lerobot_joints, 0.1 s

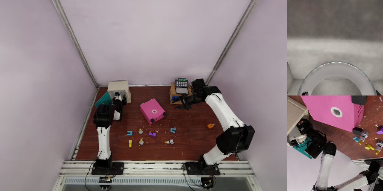R joints 9 93 93 -70 -45 77, 330 -140 247, 14 74 -66, -84 -26 -47, 30. L joints -4 130 57 65 -10 -2, 558 291 63, 99 10 -14, 11 -99 1, 67. Camera -112 59 873, 64 1 -77, 0 -100 -2
{"right_j1.pos": 9.3, "right_j2.pos": 93.0, "right_j3.pos": 92.8, "right_j4.pos": -69.5, "right_j5.pos": -45.3, "right_j6.pos": 77.3, "right_grip.pos": 31, "left_j1.pos": -4.4, "left_j2.pos": 129.7, "left_j3.pos": 57.4, "left_j4.pos": 65.1, "left_j5.pos": -10.5, "left_j6.pos": -1.9, "left_grip.pos": 69}

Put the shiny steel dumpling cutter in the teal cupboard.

{"right_j1.pos": 9.3, "right_j2.pos": 93.0, "right_j3.pos": 92.8, "right_j4.pos": -69.5, "right_j5.pos": -45.3, "right_j6.pos": 77.3, "right_grip.pos": 31, "left_j1.pos": -4.5, "left_j2.pos": 129.9, "left_j3.pos": 57.5, "left_j4.pos": 63.6, "left_j5.pos": -9.6, "left_j6.pos": -1.5, "left_grip.pos": 27}
